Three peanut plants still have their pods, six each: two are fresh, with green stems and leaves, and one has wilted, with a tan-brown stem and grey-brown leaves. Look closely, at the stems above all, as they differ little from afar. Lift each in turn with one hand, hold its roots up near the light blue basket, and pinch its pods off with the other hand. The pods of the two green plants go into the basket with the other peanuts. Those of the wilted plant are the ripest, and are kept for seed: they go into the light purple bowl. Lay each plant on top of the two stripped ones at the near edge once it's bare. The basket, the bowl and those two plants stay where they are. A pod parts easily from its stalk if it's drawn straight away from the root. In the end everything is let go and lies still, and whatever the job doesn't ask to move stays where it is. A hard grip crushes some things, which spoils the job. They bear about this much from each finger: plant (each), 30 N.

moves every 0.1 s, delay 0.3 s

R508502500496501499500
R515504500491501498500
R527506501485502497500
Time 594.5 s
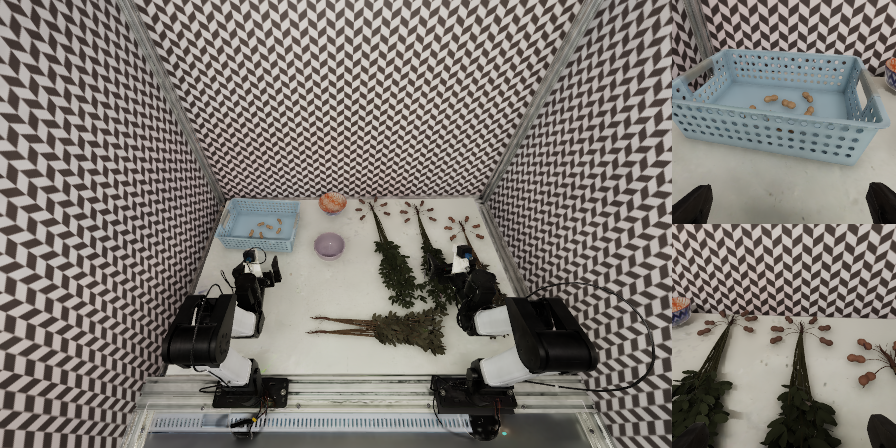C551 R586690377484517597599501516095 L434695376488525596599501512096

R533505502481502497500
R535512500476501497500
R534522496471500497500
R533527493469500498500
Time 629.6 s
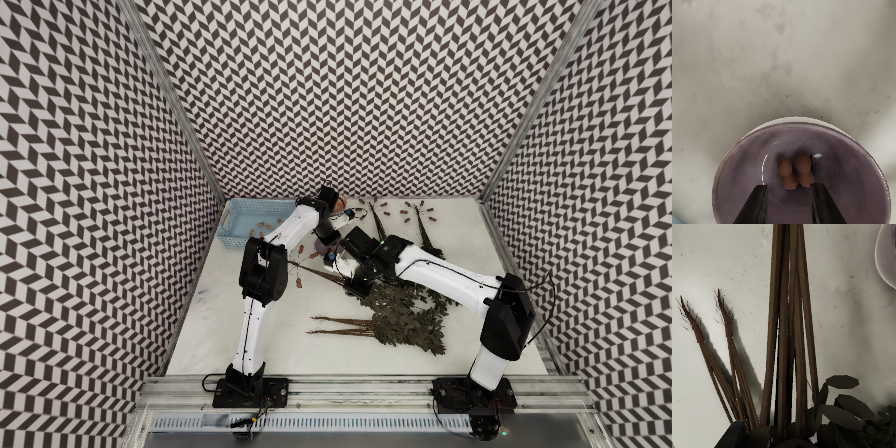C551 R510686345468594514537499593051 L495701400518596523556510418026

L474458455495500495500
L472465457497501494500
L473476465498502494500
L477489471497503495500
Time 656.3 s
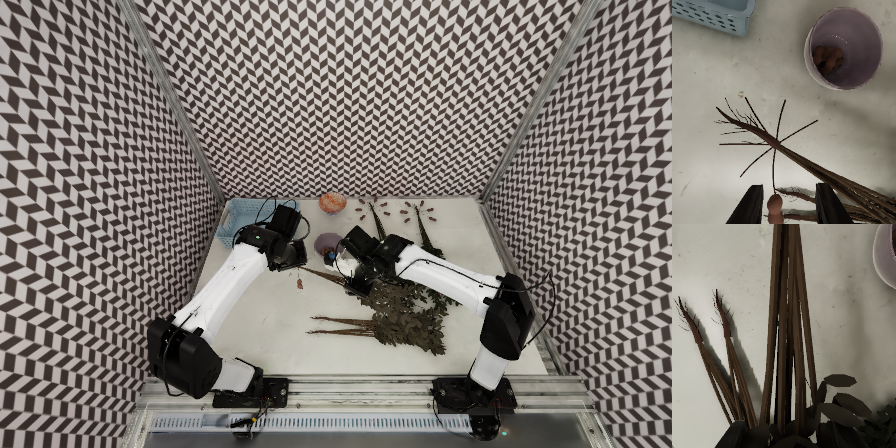C551 R510686346468594514537499593050 L470675359511592537597482515033

L498503484504497499500
L498502486504497499500
L498500490504497499500
L497500490504498499500
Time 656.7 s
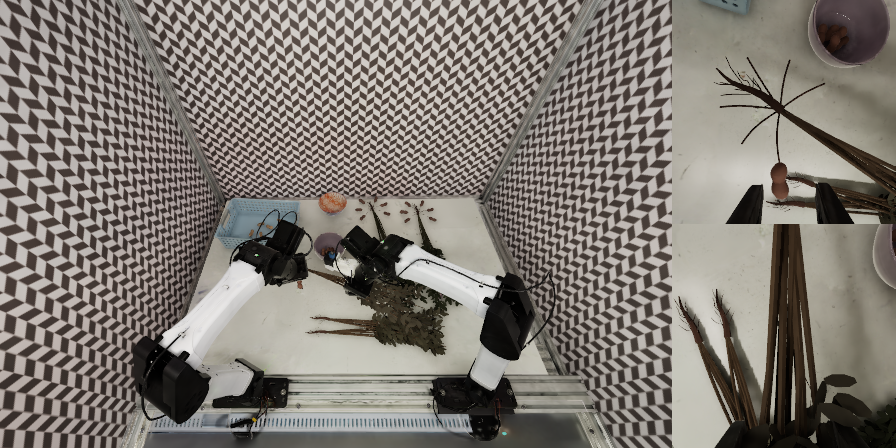C551 R510686346468594514537499593050 L470677351510592538597483515033

L497500490504498499500
L497500490504498499500
L498500491504498499500
L498500493503498499500
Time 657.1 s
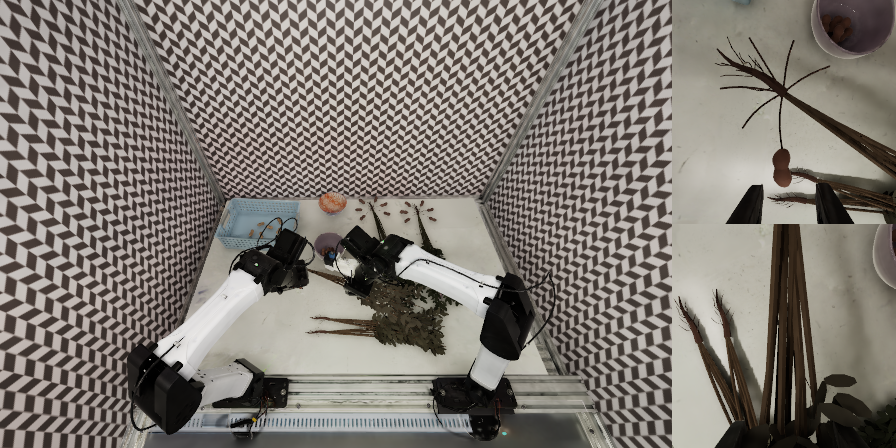C551 R510686346468594514537499593050 L470678348509591540597483516033

L497498496503498499500
L497497498502498498500
L497497498502499498500
L497497498
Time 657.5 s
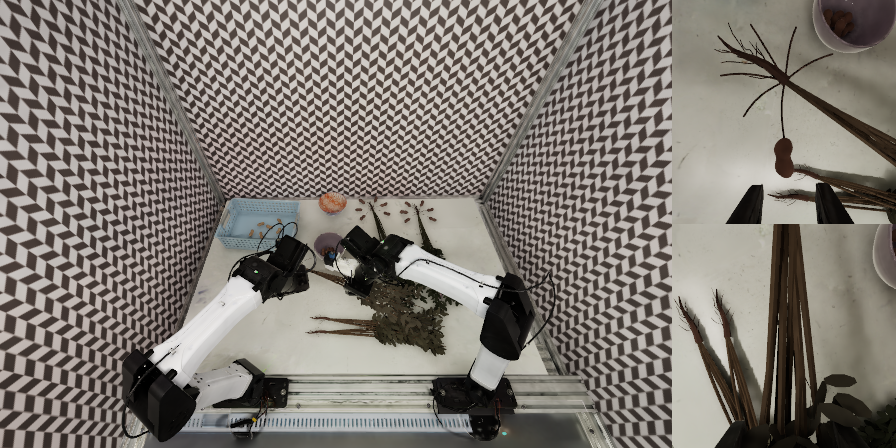C551 R510686346468594514537499593050 L471679345509591541597484516033

L497497498
L498498498
hold
hold
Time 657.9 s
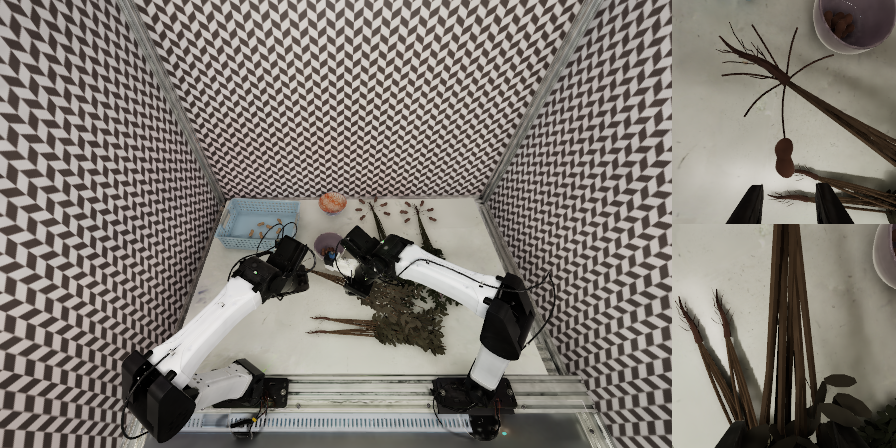C551 R510686346468594514537499593050 L470679345509590542597483516033

hold
hold
hold
L501513505
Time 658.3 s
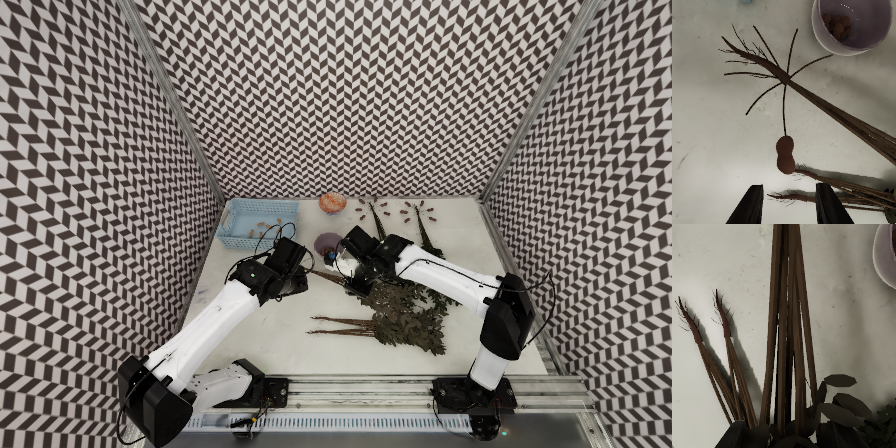C551 R510686346468594514537499593050 L470678345510590543597482516033

L501526509
L502532512
L505529515
L507516514502502499495
L506506511503502499495
L504501507
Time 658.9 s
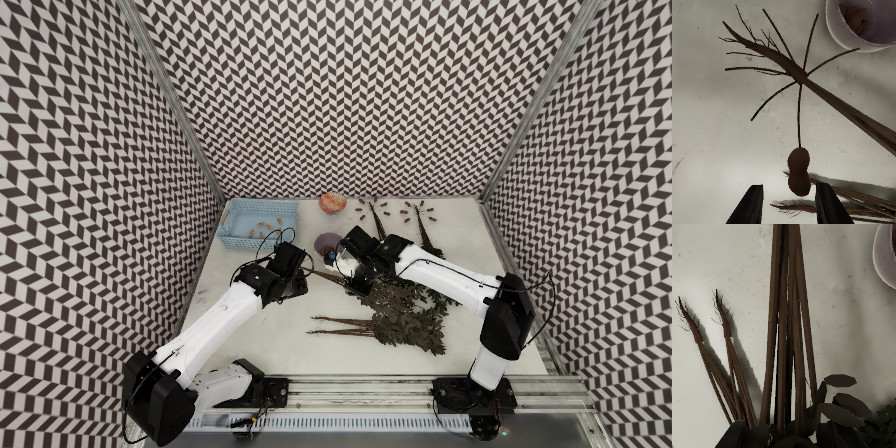C551 R510686346468594514538499593050 L469686346508591541597483519033

L503500504
L501502502
L501502501
L501502501499502502495
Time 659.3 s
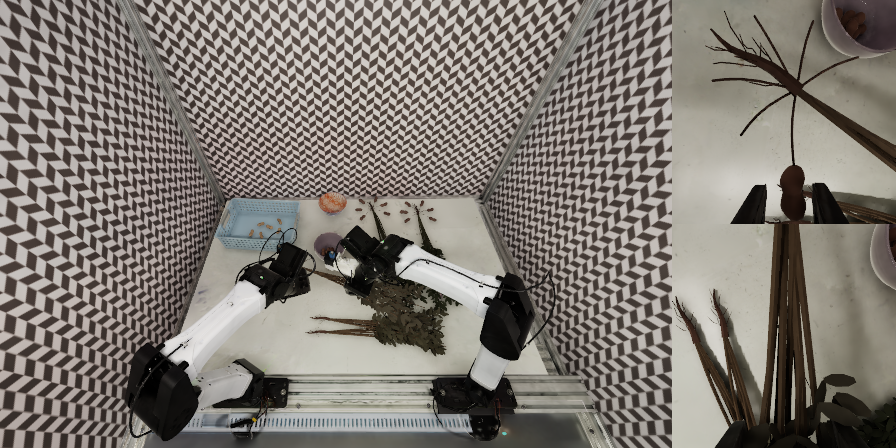C551 R511686346468594515538498593050 L470689348510590543596480518029

L500502500499501502495
L500501500499501501492
L500499500500500500492
L500498500500500500492
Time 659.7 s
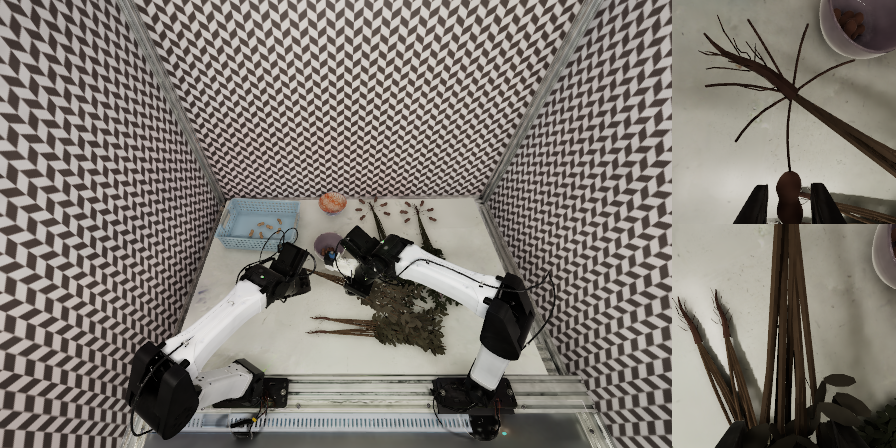C551 R510686346468594514538499593050 L471689349510590543597481517026

L500498500500500500492
L499499499500500501493
L498499499
L498499499
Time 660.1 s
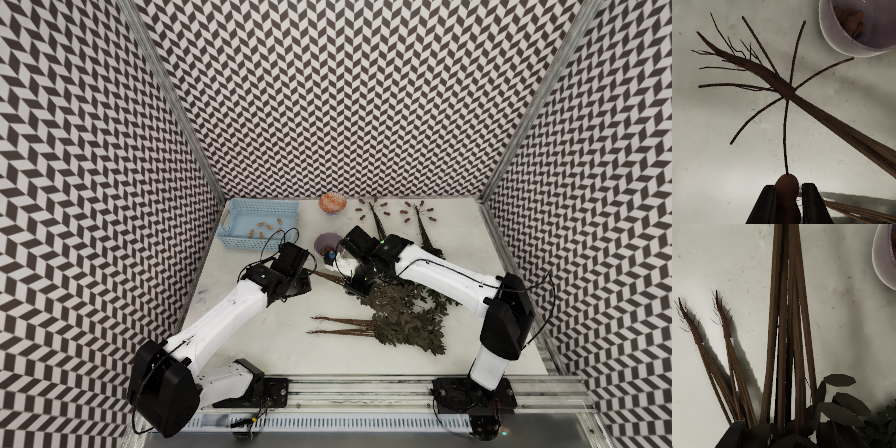C551 R510686346468594514538499593050 L471689349510590543597481516015

L498499500
L499498494500499501506
L500498489
L501497483
L503497479
R501500502 L504498476
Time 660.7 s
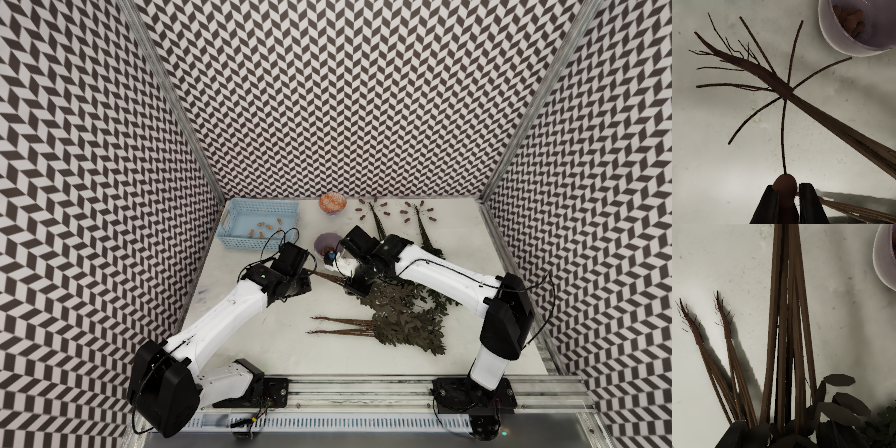C551 R510686345467593514537500593050 L471689349510590543597482516013

R501500503 L507500473499499497500
R500499504 L506486491497500495500
R500499502 L500473511495500496500
L494468528495499496500
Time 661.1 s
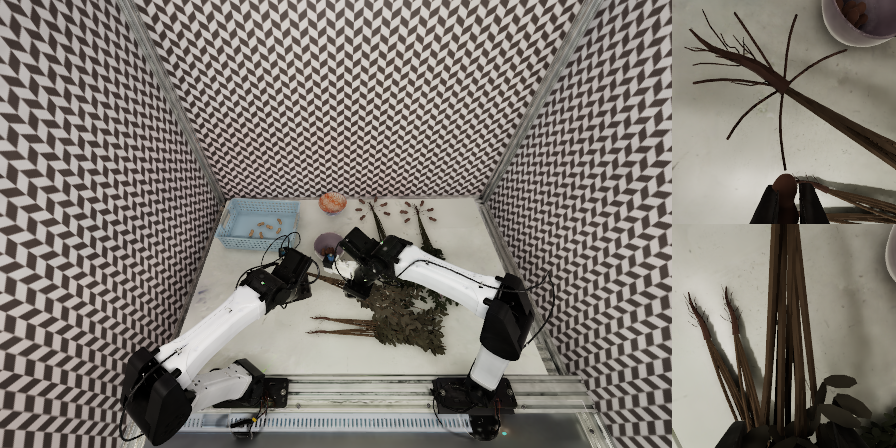C551 R510686344468594512535500594050 L471687344507589544598484515013

L495471535496502496500
L493481531494505497500
R500501496 L498491520495506497500
R500501496 L503494523495506497500
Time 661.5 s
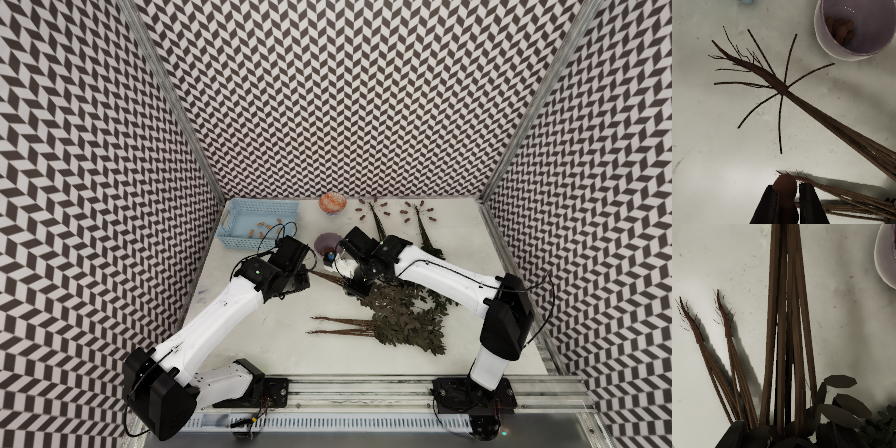C551 R510686345468594515538498593050 L470679348508590543597482519013

R500501496 L506495527495505496500
R500501497 L507493539495504496500
R501501497 L506496530497503496500
R501501498 L511504526497503496500
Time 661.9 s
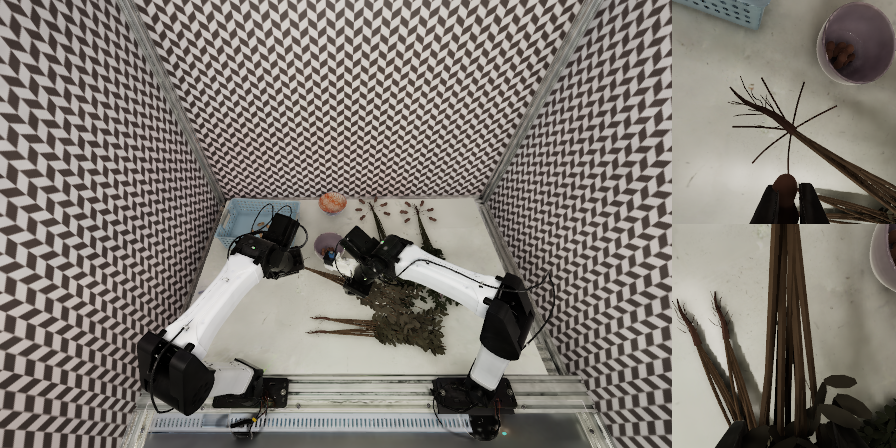C551 R510686346468594515538498592050 L467675357509592538597483519013

R501501498 L517511526497503496500
R501501499 L521514536497501496500
L517512528498501496500
L520514526499500496500
